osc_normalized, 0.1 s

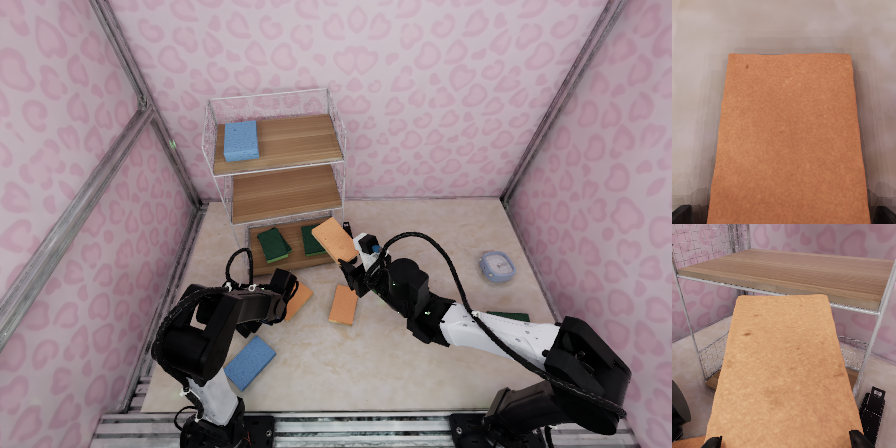R 329 26 246, 76 63 -16, 64 -77 1, 54. L 304 322 13, 35 62 -70, 87 -50 0, 87. Camera -113 57 894, 64 0 -77, -1 -100 -1

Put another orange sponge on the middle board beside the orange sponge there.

[0.037, 0.068, 0.048, -0.005, 0.005, -0.049, 0.71, 0.000, 0.000, 0.000, 0.000, 0.000, 0.000, -0.88]
